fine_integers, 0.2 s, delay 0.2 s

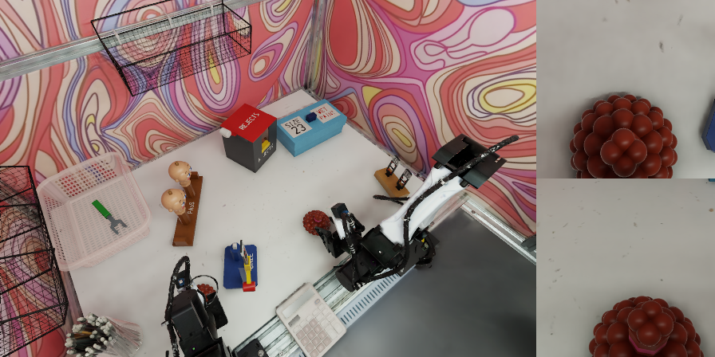R 147 -121 68, 90 0 -44, -1 -100 -1, 51. L 167 280 87, 63 -9 -77, -14 -99 0, 53. Camera -49 218 805, 48 -33 -81, -59 -81 -1
14682,-12074,6831,-26612,199,-16522,5116,16722,27993,8651,29027,-2031,10463,5269

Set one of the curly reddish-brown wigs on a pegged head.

18383,-11687,5331,-26391,51,-16590,5068,16722,27993,8654,29026,-2035,10466,5250
